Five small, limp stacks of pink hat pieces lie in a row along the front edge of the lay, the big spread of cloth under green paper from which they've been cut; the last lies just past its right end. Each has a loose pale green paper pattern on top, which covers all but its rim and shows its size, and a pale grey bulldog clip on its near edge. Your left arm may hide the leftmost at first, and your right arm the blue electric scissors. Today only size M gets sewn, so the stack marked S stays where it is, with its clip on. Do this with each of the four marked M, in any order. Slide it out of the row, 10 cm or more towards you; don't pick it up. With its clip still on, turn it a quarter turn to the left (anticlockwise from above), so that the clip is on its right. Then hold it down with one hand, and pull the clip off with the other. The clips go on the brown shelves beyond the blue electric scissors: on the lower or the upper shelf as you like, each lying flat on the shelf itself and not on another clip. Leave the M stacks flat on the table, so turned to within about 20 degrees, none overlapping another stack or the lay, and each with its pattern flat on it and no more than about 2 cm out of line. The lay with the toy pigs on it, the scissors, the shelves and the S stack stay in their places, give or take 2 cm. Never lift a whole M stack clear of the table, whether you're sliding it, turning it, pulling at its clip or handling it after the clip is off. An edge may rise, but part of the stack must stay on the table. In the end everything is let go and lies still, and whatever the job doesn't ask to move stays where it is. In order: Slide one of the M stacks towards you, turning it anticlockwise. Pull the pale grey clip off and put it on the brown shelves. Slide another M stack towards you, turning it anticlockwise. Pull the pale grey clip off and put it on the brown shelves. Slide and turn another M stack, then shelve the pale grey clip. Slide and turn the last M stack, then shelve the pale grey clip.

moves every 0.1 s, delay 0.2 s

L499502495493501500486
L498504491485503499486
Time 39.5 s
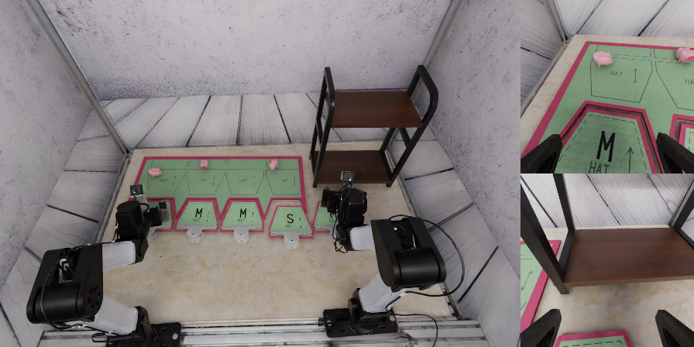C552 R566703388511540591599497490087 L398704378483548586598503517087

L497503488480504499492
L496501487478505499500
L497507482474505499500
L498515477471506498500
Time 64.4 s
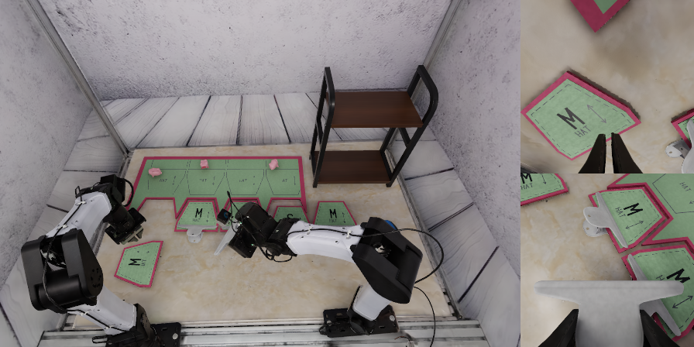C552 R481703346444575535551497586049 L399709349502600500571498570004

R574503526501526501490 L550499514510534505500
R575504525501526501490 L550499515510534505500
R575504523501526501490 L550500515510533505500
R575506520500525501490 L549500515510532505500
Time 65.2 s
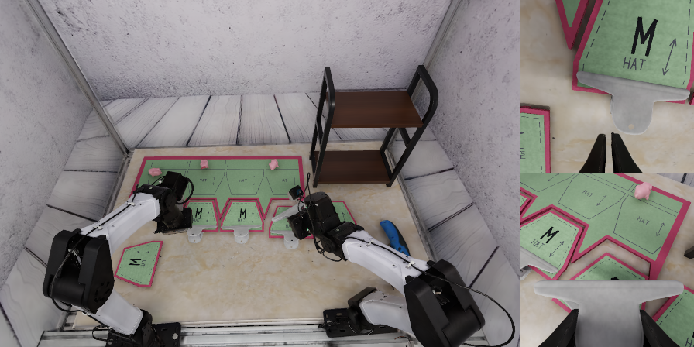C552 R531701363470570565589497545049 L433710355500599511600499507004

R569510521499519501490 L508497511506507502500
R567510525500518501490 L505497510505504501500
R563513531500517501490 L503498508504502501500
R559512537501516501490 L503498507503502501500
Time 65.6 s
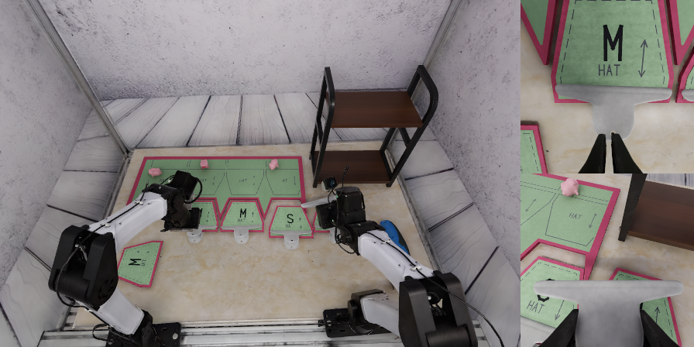C552 R555702371487569571598498519049 L436710357500599514600500498004

R549504539503513501490 L502498507503501501500
R542498539505510501490 L502498507503501501500
R528496530505506500490 L502499506503501501500
R519498522503504500490 L502499504
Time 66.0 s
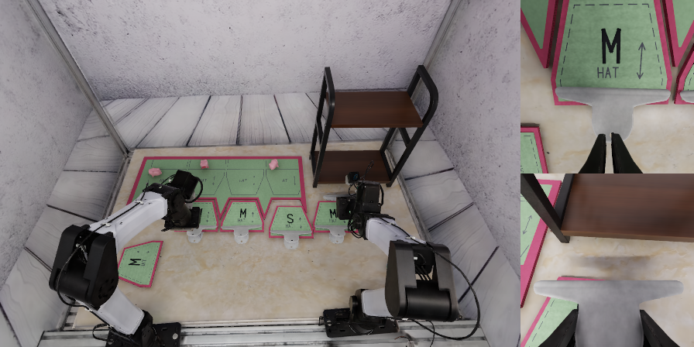C552 R572707380499571571600499502049 L436710358500599515600501498004

R509501514 L501499502
R505502510
R504502508
R504502507
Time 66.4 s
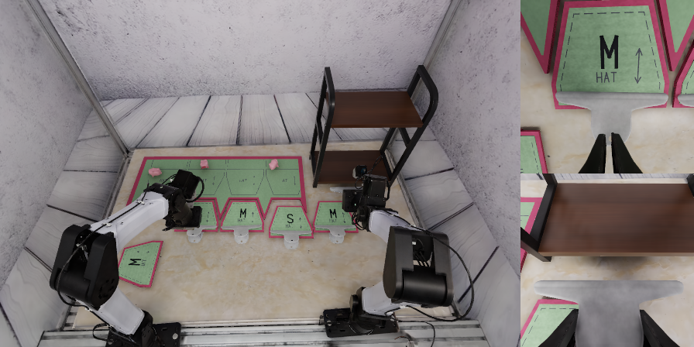C552 R576706384501569573600499499049 L436709359499599517600501497004

R503503507
R503503505
R501502502
hold
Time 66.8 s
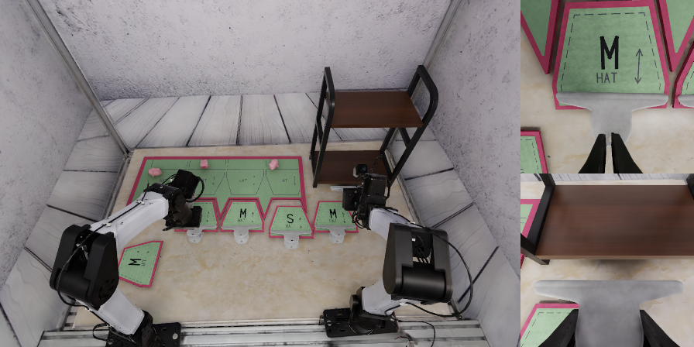C552 R576706386502569572600500498049 L436709359499598517600501497004

hold
hold
hold
hold
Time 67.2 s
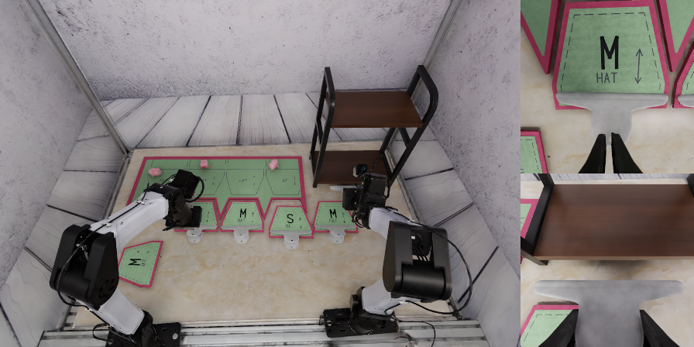C552 R576706386502569573600500498049 L436709359499598517600501497004

hold
R499501515 L500500500500500500540
R498501530 L500500500500500500540
R498501532 L500500500500500500540
R496501534 L500500500500500500530
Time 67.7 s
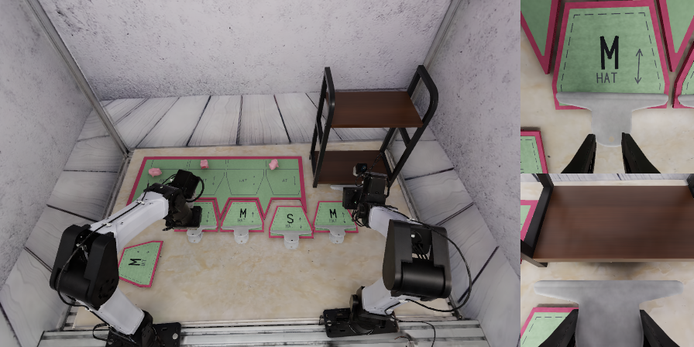C552 R577707390502569572600500498049 L436709359499598517600501497043

R494501535500502500490 L500500500500500500520
R494501531 L500500500500500500506
R494503532 L500506497493501500500
R494504533499503501490 L500512494486502501500
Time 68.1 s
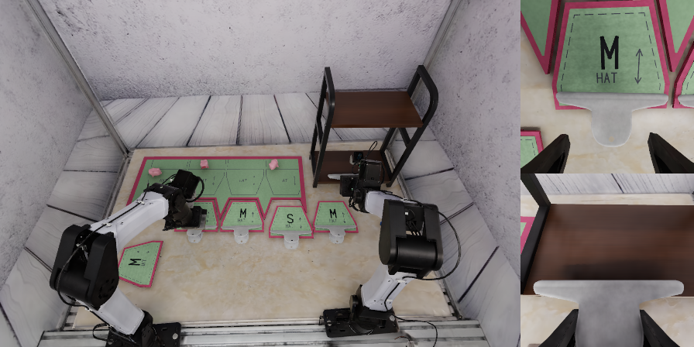C552 R576706403501568573600499499049 L436709359499598517600501497072

R495505529498503501490 L500515492485503501500
R494507530497503501490 L499521487484503501500
R494509530496503501490 L497523485484502500500
R494509527496502501490 L497520488487501500500
